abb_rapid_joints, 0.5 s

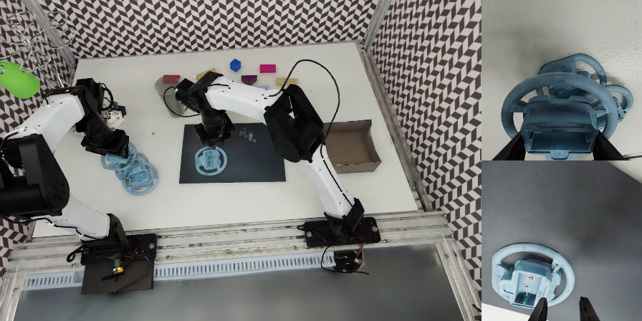R joints 49 129 110 -71 0 26, 287 22 56, -2 -2 -100, 38 -92 1, 27. L joints 2 88 62 -63 -1 18, 259 318 88, -1 0 -100, -26 -97 1, 59. Camera -182 -31 836, 46 -1 -89, -7 -100 -2
T_ROB_R: MoveAbsJ [48.9,128.9,110.2,-70.9,-0.2,26.1], vmax, fine, tool0;
T_ROB_R: g_MoveTo 26.9;
T_ROB_L: MoveAbsJ [2.5,88.1,62.1,-63.1,-0.6,18.1], vmax, fine, tool0;
T_ROB_L: g_MoveTo 58.9;

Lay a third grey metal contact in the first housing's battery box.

T_ROB_R: MoveAbsJ [33.4,131.3,110.0,-68.1,-0.2,18.6], vmax, fine, tool0;
T_ROB_R: g_MoveTo 28.0;
T_ROB_L: g_MoveTo 51.9;
